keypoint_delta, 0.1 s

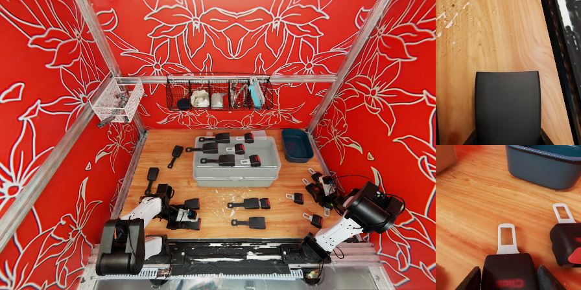R 505 855 427, -35 46 82, 91 -4 41, 49. L -144 866 255, 57 81 -8, -14 0 -99, 48. Camera 887, 0 76 65, 100 0 0

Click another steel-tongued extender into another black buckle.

R497462501542506514464508479 L500474505504504554492502467
